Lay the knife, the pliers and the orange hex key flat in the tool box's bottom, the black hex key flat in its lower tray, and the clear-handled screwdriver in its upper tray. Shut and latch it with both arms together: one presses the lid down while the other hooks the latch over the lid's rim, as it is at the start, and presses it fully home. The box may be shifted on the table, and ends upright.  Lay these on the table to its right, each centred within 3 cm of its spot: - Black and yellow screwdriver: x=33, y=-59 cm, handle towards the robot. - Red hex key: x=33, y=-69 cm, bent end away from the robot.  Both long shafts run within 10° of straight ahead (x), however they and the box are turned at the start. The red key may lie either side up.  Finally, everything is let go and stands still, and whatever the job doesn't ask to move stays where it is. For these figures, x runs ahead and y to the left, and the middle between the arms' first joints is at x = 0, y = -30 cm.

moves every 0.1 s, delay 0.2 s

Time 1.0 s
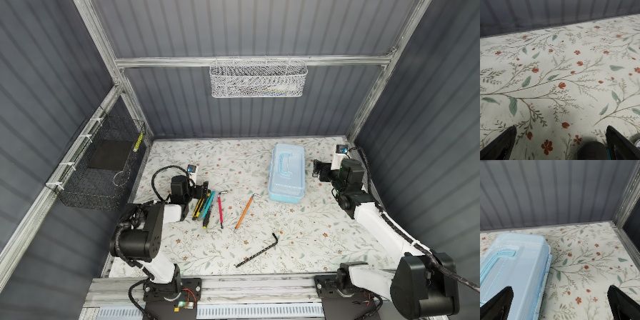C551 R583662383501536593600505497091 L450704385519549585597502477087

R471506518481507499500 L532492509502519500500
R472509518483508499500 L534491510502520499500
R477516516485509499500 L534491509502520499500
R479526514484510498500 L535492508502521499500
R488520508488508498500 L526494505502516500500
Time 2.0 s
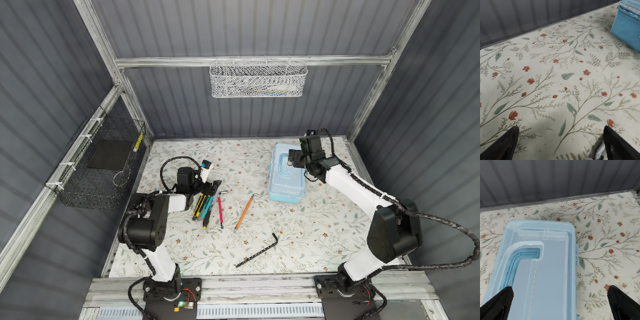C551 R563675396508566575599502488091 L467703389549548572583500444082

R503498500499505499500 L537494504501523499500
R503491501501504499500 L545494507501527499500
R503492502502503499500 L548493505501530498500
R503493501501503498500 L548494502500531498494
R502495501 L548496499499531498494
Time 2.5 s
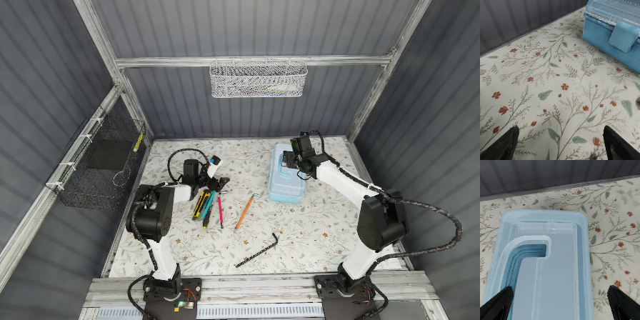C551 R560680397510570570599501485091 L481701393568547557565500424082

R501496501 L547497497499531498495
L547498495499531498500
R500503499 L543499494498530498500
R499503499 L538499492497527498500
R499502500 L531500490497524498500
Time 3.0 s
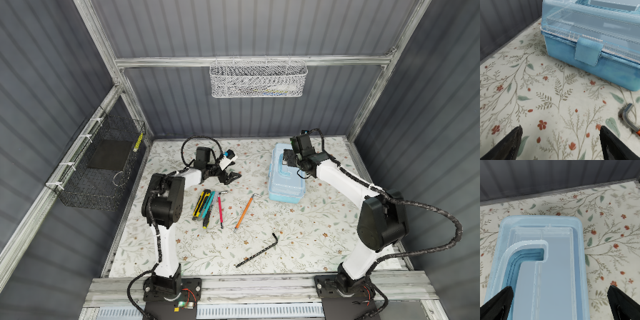C551 R561678397513569571599500483091 L496699397583545534538501407075

R499502500 L520501487496517499500
L517501488496514499500
L516500488496513498500
L517499492497513498500
L516499491497512498500
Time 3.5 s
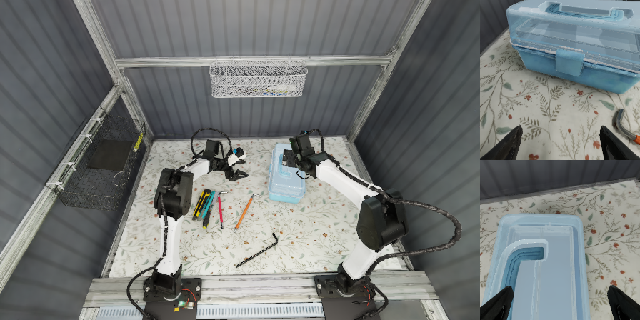C551 R561679397513570570599499483091 L506699398588545514516500401075

L514499491497511498500
L513499490496510498500
L514498491496510497500
L512498491496509497500
L510499490496507497500
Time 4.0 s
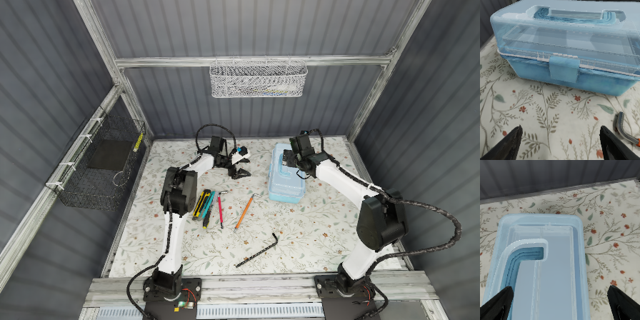C551 R561679397513570570599499483091 L510699399589545506506501400075

L507499490496506498500
L506498491497505498500
L505498492497504498500
L505498492497504497500
L505497492497504497500
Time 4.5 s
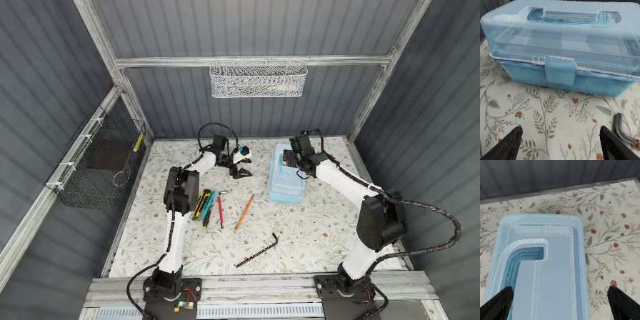C551 R561679397513570570599499483091 L511700399589545503503500400075

L505497494498503498500
L504498496
L502499498
hold
hold
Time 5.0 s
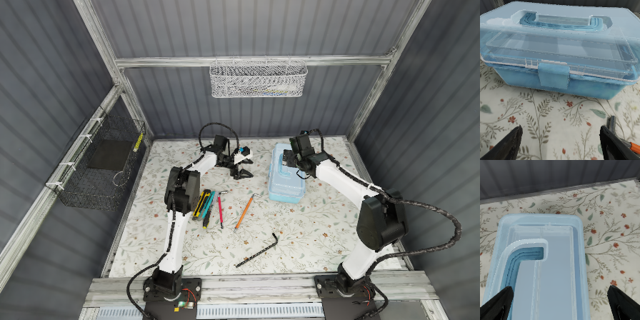C551 R561679397513570570599499483091 L512699396590543499500497400075

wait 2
R500508502
R500514504
R500519505
R501518503
R502517502
R502513503
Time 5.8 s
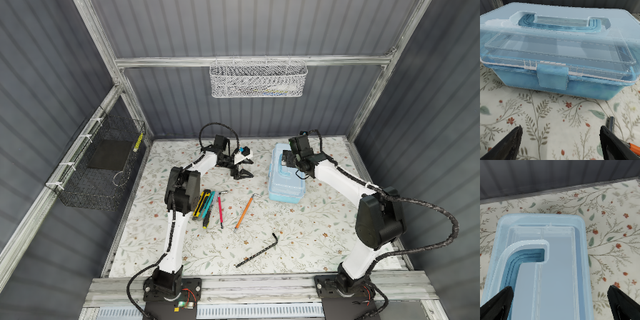C551 R560682398513570570599499483091 L513699396590543498499497400075

R502514503
R502516503
R502517502
R502516502
R502513501
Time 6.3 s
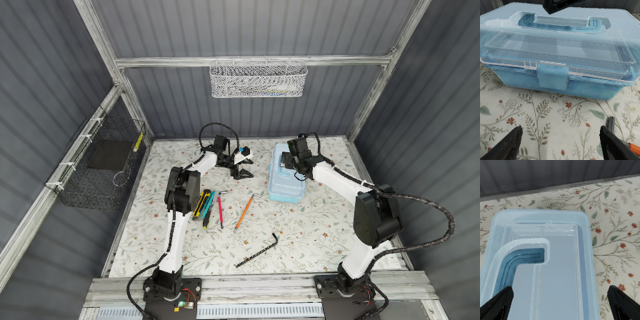C551 R560685399513570571599499483091 L513699396590543498499497400075

R502510501
R502508500
R502508499
R503508499
R503508499
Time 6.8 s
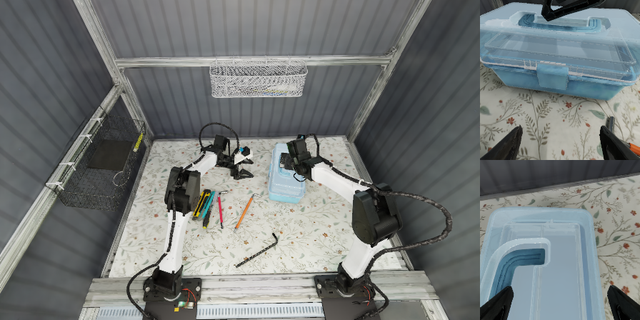C551 R559686400513569571599500483091 L513699396590543498499497400075

R502507499
R502506498
R502506497
R502506497
R502506496
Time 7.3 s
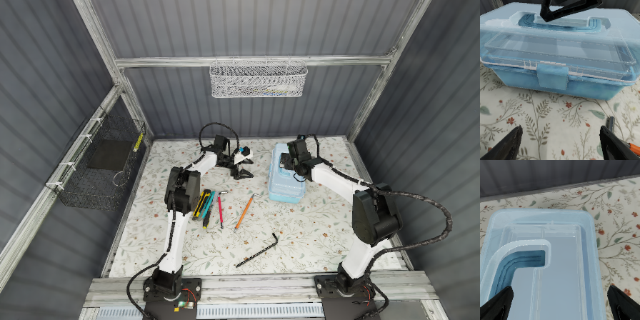C551 R560687401512568572599500484091 L513699396590543498499497400075

R502506496498501500493
R502506496498500500493
R501506496498500500486
R499506496497500501486
R498505496497499501486
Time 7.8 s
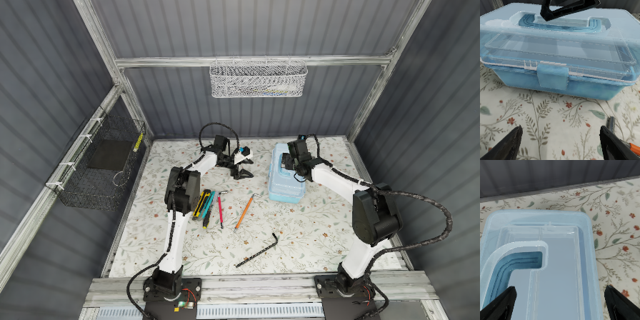C551 R561687401513568573599499483082 L513699397590543498499498400075

R495505495497499502486
R496506495497500501486
R498506494497501501486
R500507494497501501486
R502507494496501500486
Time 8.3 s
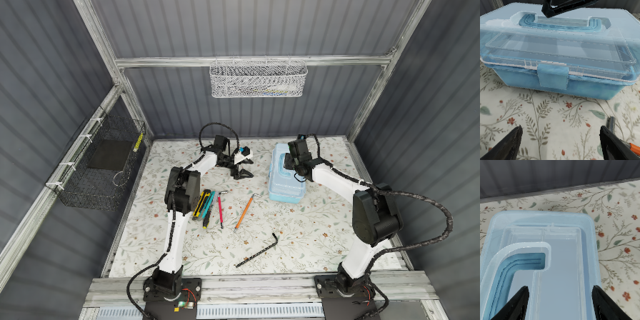C551 R560687401511567573599500485057 L513699397590543498499498400075

R501507494496501499486
R500507494496500500486
R498507495496499500486
R498507495496499500486
R499507494496499499486
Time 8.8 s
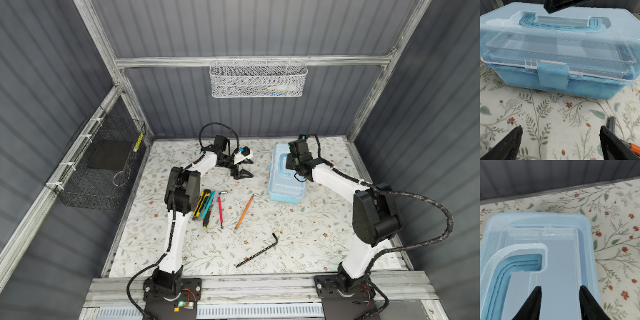C551 R560687401512567573599501483029 L513699397590543499500498400075

R501508494496500498486
R502508494496501497488
R505508494496501497491
R507508494496502496493
R507508494496502496500
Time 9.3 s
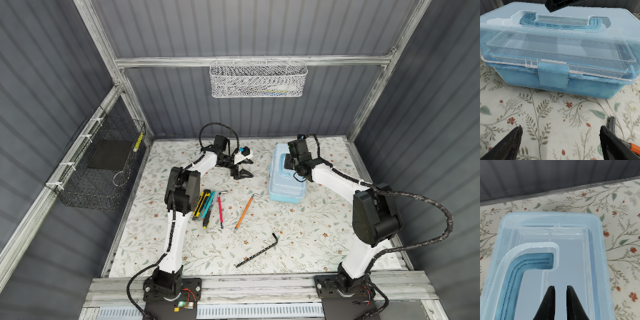C551 R558686401509567574599504485007 L513699397590543499500498400075

R507508494496502496500
R507508494496502496500
R507507494496502496500
R503507496496497496500
R500507497496493496500
R498507498497491497500
R495508498496488497500
R492508499497485498500
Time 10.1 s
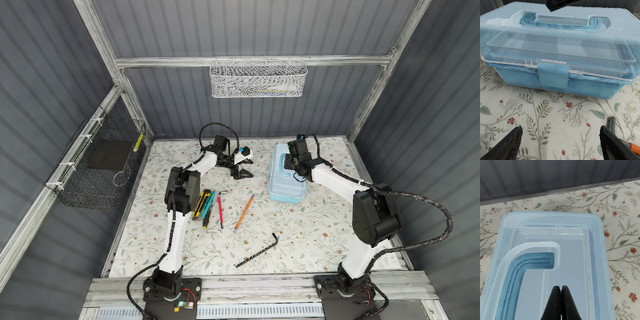C551 R558686401508567574599503487000 L513699397590543499500498400075

R490508500497484498500
R491508499498487499500
R491508499498490499500
R492508498498492500500
R492508498498493500500
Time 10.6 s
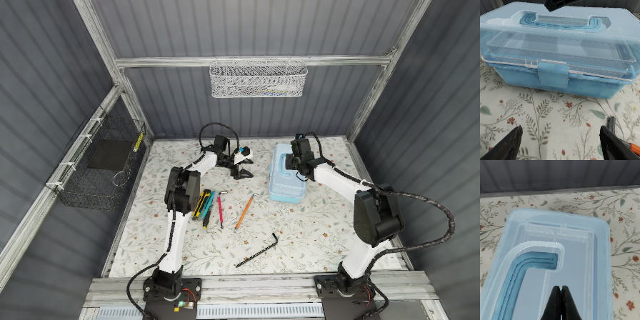C551 R558686402503568573600500496000 L513699397590543499500498400075

R492508498498494500500
R492508497498494500500
R492508497498495500500
R492508497498495501500
R498503494498501501510
R503498491498507501510
R508493488498512501518
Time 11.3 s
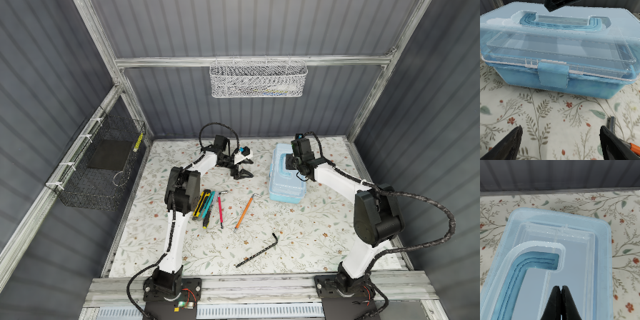C551 R558686402502568573600499498002 L513699397590543499500498400075

R512489486498515501511
R509489487498512500540
R504489491499507499540
R499489495501503500540
R493487499503500501535
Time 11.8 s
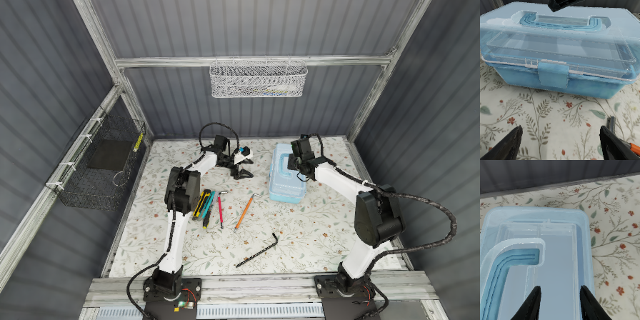C551 R563687398514571569598498482055 L513699397590543499500498400075

R490488501503498502523
R489488502503497502508
R488489502503496502500
R487488503503496502500
R488488503503496502500
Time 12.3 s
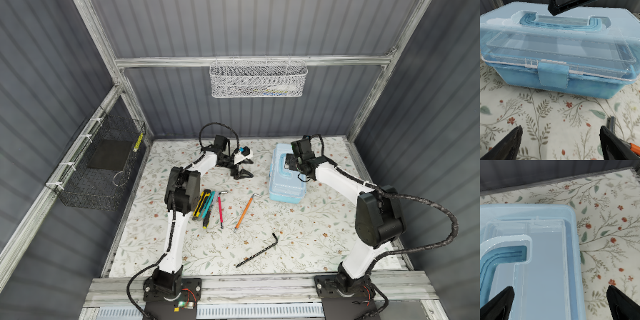C551 R565686398517571568598498478089 L513699397590543499500498400075

R490494504503496502500
R496496508505499501500
R502496512506501501500
R503496513507502501500
R503499513507502501500
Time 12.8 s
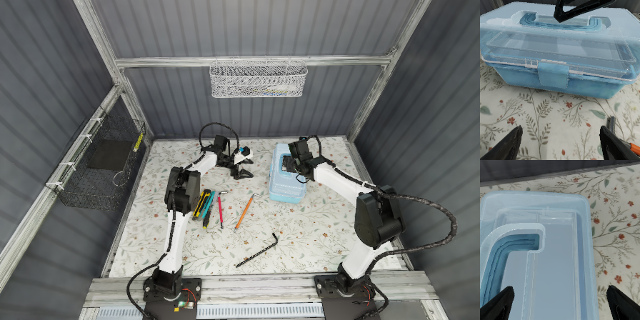C551 R561688396513574567599498483089 L513699397590543499500498400075

R503501514507502501500
R504503514507502501500
R504503515506502501500
R505504513505502501500
R505503511505502500500
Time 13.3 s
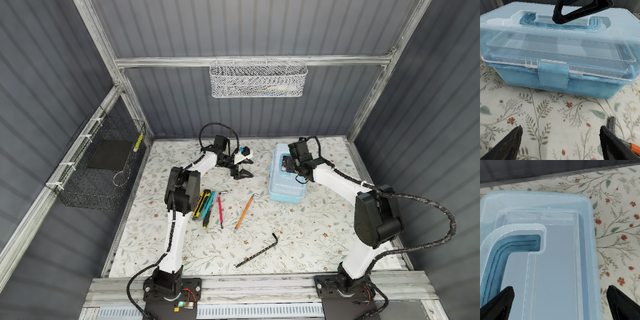C551 R561689397512573568599499484089 L513699397590543499500498400075

R506503510504502500500
R506504509504502500500
R507503509503502500500
R506503509503502500500
R504503507503501499500
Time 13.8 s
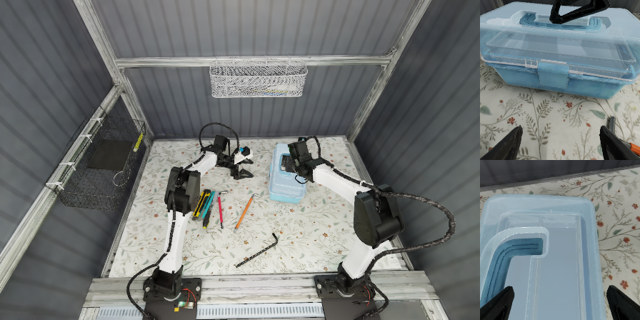C551 R560689398511571569599500484089 L513699397590543499500498400075

R504503505
R503503503
R503503501
R503503500
R503503499
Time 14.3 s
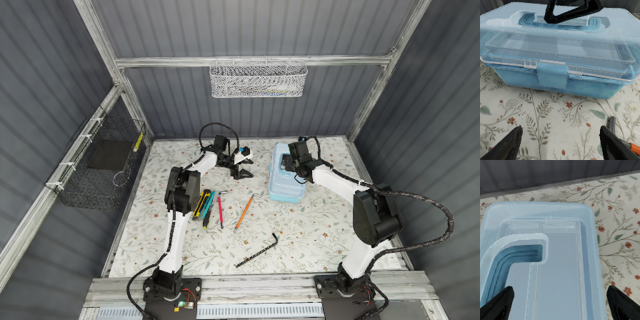C551 R560689400511569572599501484089 L513699397590543499500498400075

R503503498
R503503498
R503503498498501499494
R503503498498501499494
R502503498498501499488
R500503497498500499488
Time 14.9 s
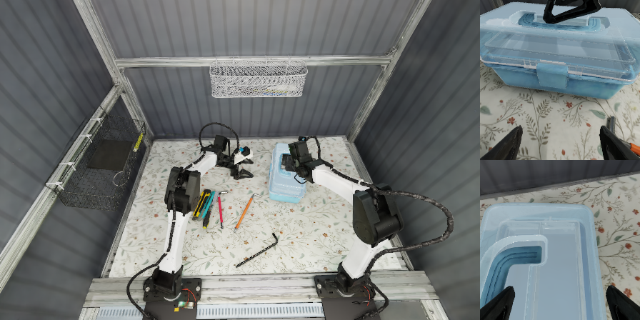C551 R561689400512568572599501483086 L513699397590543499500498400075

R499502497498499499488
R499502497498499499488
R499502497498499499494
R499502497498499500494
R500502498498499500494
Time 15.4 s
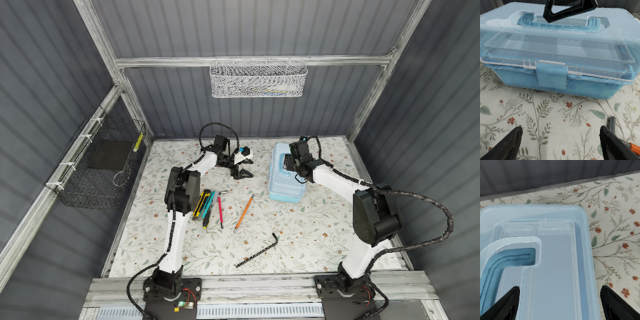C551 R562689400513568572598501482076 L513699397590543499500498400075

R500502498498499500504
R499502497
R499502497
R499502498
R500502498
R499502498
R499502498
R499502498
R500502498
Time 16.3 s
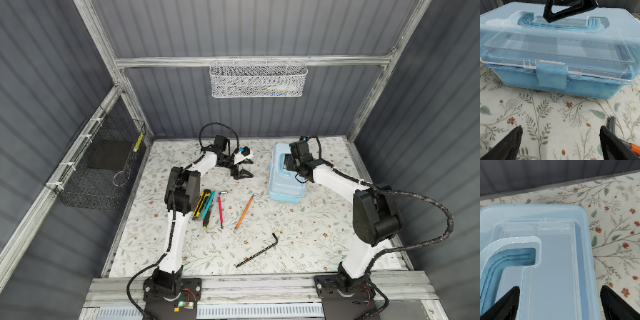C551 R562689400513569572598501482076 L513699397590543499500498400075

hold
R498500500500496499500
R495499502500493499500
R493499502500489499500
R490500502499486499500
R488500503500485499500
R485500502500484499500
R486500501500487499500
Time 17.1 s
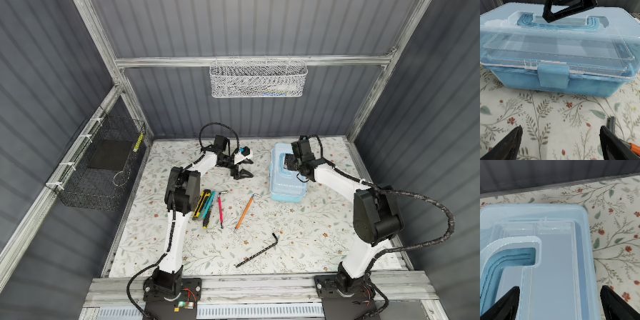C551 R562689401508569572599501487076 L513699397590543499500498400075

R489500501501490499500
R492500500501493499500
R493500500501495499500
R494500500501496499500
R495500500501496499500
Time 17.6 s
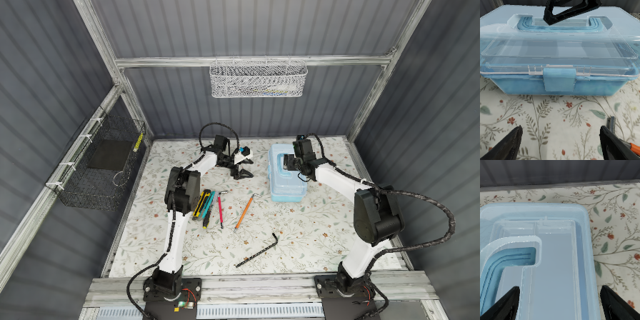C551 R559689402501570571600501497076 L513699397590543499500498400075

R495500500501496499500
R496500500501497499500
R497500500
R497500500
R498500500
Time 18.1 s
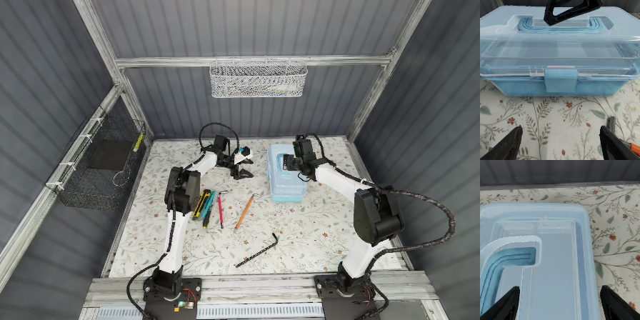C551 R559689402500570571600501499076 L513699397590543499500498400075

hold
hold
hold
hold
hold
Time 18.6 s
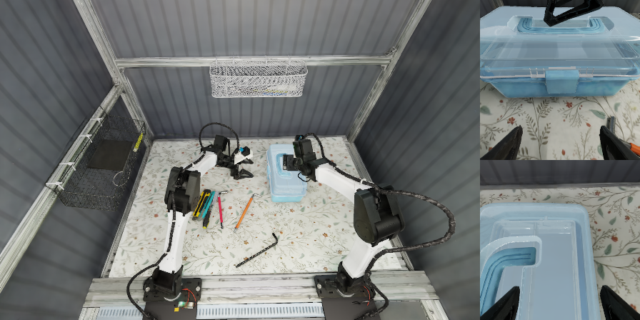C551 R558689402499570572600501501076 L513699397590543499500498400075

R500500499 L509504500
R502500499501501500500 L518509500
R502500499 L527514500
R502500499 L533518499499499500500
R502500499 L524514499
R502500499 L520512501
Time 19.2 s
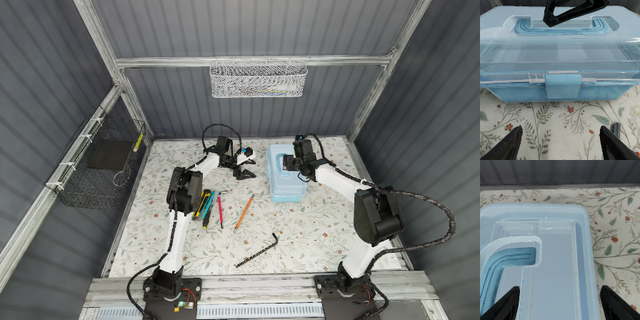C551 R558689402499569572600501501076 L518702396590543498499498400075

R502500499 L516511502
R502500499 L516513502
R502500499 L513512500
R502500499 L513510500
R502500499 L512507501
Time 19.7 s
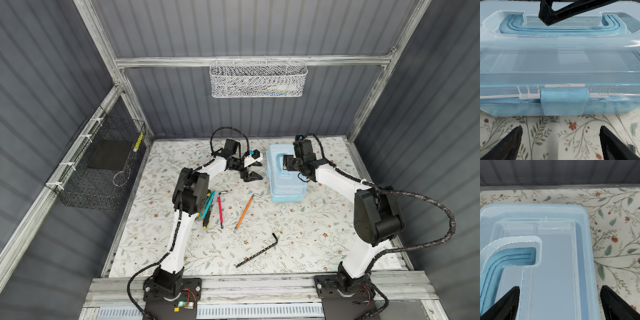C551 R558689402499569572600501501076 L524705397590543499500497400075

R502500499 L512506502
R502500499 L512505502
R502500499 L513503502
R502500499 L513502503
R502500499 L511500504
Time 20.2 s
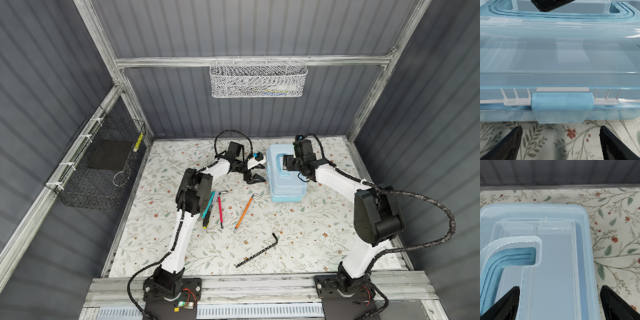C551 R558689402499569572600501501076 L528708396590543498500495400075

R502500499 L509499503
R502500499 L506499503
R502500499 L505498503
R502500499 L505498503
R502500499 L505498502
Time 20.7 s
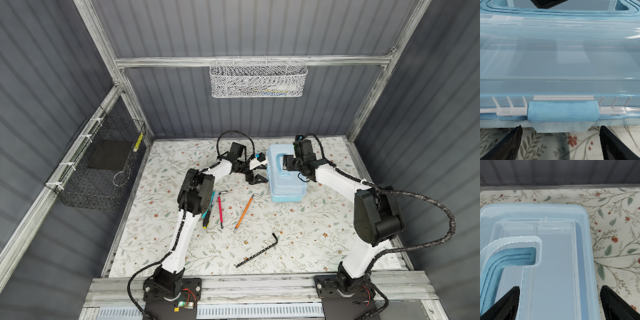C551 R558689402499569572600501501076 L530709396590543498500495400075

R502500499 L504499502
R502500499 L503499501
R502500499
R502500499
R502500499
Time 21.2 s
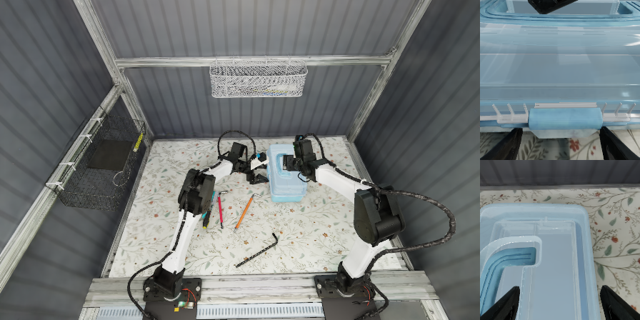C551 R558689402499569572600501501076 L531709396590543499501497400075

R502500499
R502500499
R502500499 L500500500500499500495
R502500499 L500500500500500500495
R502500499 L499500500500500500490
R502500499 L499501499500500500490
R502500499 L499501499500500500490
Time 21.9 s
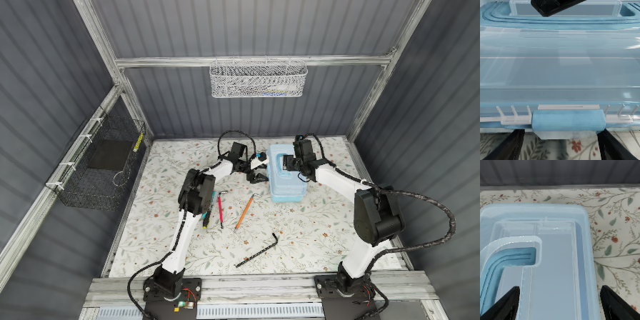C551 R558689402499569572600501501076 L531708397590543500501498400069

R502500499 L499501499500500500490
R502500499 L499501499500500500490
R502500499 L499501500500500500490
R502500499 L499501502501499501490
R502500499 L499501503502498501490
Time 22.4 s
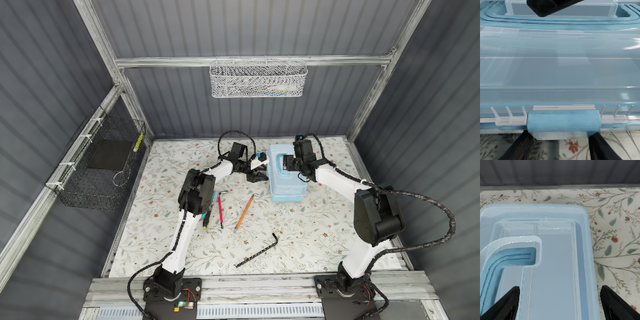C551 R558689402499569572600501501076 L531708396591542498500496400049

R502500499 L499501504502498501490
R502500499 L499500504502498501495
R502500499 L499500503502499501495
R502500499 L495499503502499501495
R502500499 L491498503502499501505
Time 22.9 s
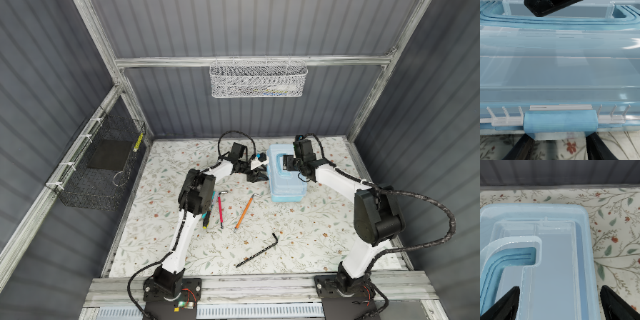C551 R558689402499569572600501501076 L531708395591542498499495400047

R502500499 L489496503
R502500499 L488493501
R502500499 L487490501
R502500499 L485487502
R502500499 L486487502
R502500499 L487487502
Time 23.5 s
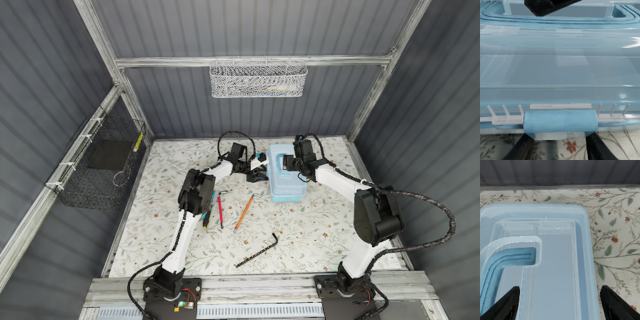C551 R558689402499569572600501502076 L531708395591542498500496400047

R507497499499502508500 L488487502
R512494499499502516500 L488487502
R516492499499502523500 L488487502
R517491498499501529500 L488487502
R518492498499501532500 L490490502
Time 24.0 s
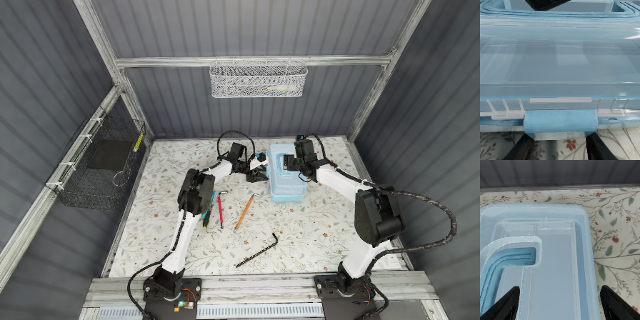C551 R559688402495569573600505502076 L530708395591542498500496400047

R519493498498502531500 L493490502
R519495498498502531500 L496491502
R519497498498502530500 L498493502
R520499498498502530500 L500494502
R520500497498502530500 L500495502
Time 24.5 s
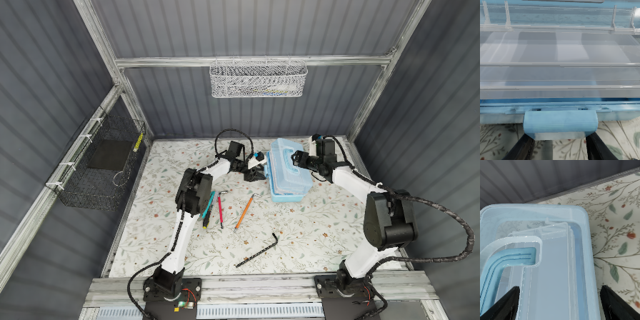C551 R566685402469561573591542502076 L528707395590544498500496400047

R520502497497501530500 L501496502
R519503498497501530500 L501496502
R519505498497501530500 L501497503
R518506499497500530500 L501497503
R513506499497500522500 L500497503
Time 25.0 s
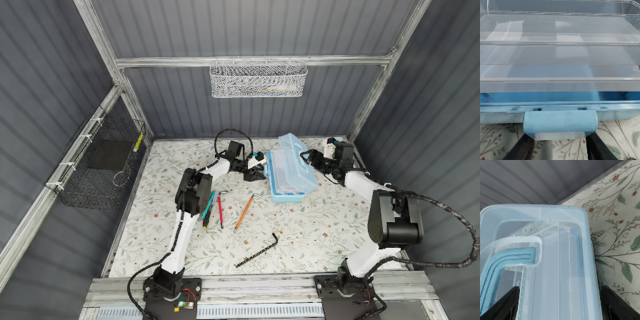C551 R573684402451547573570571502076 L528706395590544498499496400047

R511506499497500520500 L500497503
R510507499498501519500 L500497503
R511508499498501519500 L501497503
R508506499498500515500 L501498502
R507507499498500513500 L501498502
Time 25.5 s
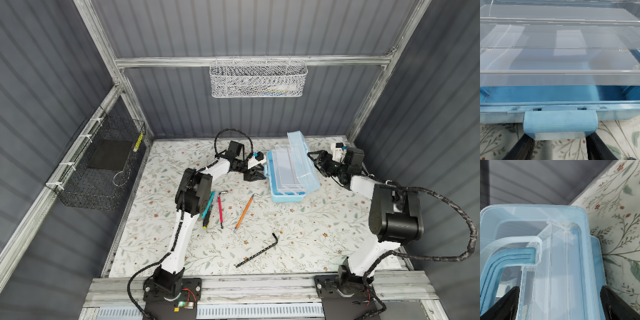C551 R578686402441534573551586501076 L528706395590543498499496400047

R508507500498500514500 L501498502
R509508499498500515500 L501498502
R509508499498500516500 L501498502
R507507499498500512500 L501498502
R504505499498500508500 L500499502
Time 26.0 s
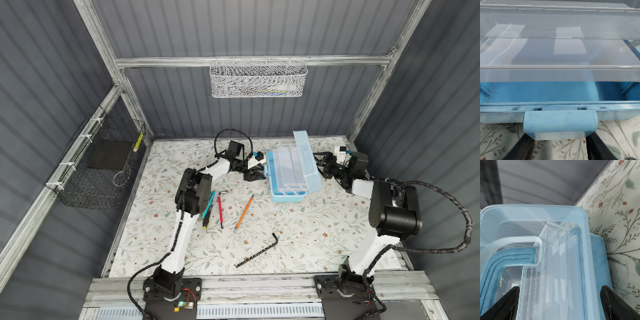C551 R581687402437526573538592501076 L528706395590543498499496400047

R504504500498500505500 L500499502
R503504500498500503500
R503504500498500503500
R502504500498500503500
R502504500498500503500
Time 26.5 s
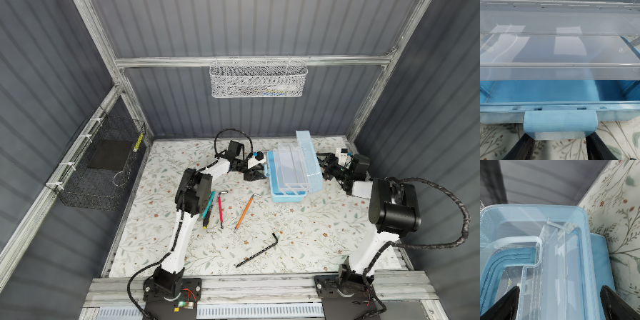C551 R582687402435522573533594501076 L528706395590543498499496400047

R503504500498500503500
R503504500498500503500
R503504500498500503514
R502504500498500503514
R503503500498500503510
R502498500499500503500
R502498500499501503500 L502500497
R502498501 L502500496
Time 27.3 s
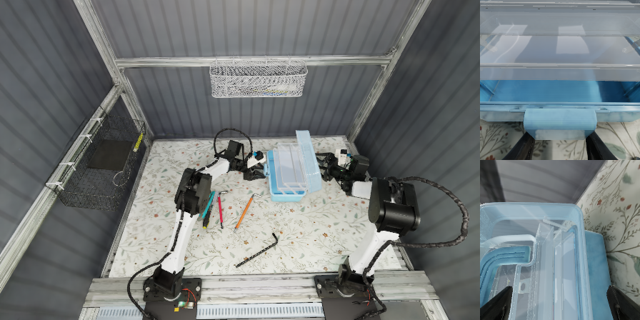C551 R582689401435523573533595500090 L527706396590543500500498400047

R514488496499501501500 L502500496
R526479492499500499500 L502500496
R527458486498498491495 L502500496
R524434485499497483495 L502500496
R513431492505496483490 L502500496
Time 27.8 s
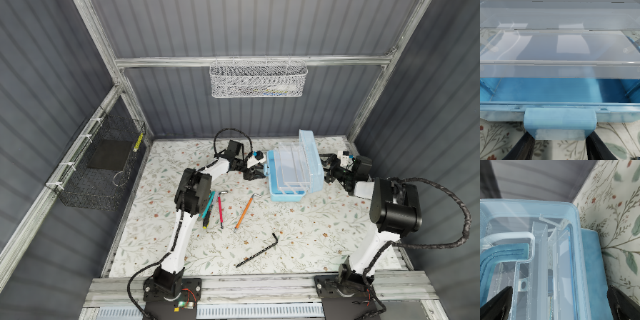C551 R586690399435526571531595494089 L527705397590543500501499400046

R511422490507496479490 L502501496
R510428485503496477490 L502501495
R507428483500497473490 L502500496
R501425480501497470490 L502500496
R487440477501497470490 L502501496
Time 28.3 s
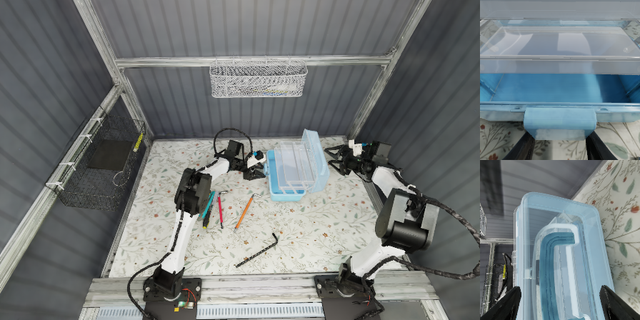C551 R592668395437542565550586492071 L527705397590544501501499400046

R474456477499497471490 L502500496
R473469480499498475490 L501501496
R474473485501501477490 L501501496
R476473489505503478490 L501501496
R471469491507502478492 L501501496
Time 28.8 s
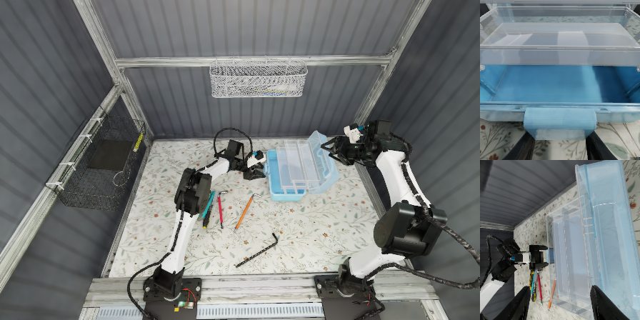C551 R580658388446564555572569491053 L527705397590543501501499400046

R482465497510503483500 L501502496
R484462500511505485492 L500502497
R481463500511506485492 L500502497
R474462499511506483500 L500502497
R479461501512505487500 L500502497
